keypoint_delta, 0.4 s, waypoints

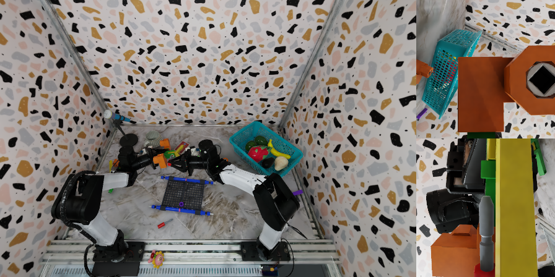R -151 655 412, -98 20 9, 15 91 -38, 14. L -201 716 514, 82 13 56, -14 -90 41, 16. Camera 889, 1 76 64, 100 -1 0

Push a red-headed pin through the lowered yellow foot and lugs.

R502501496503516494499490504 L499499501500515497495487511
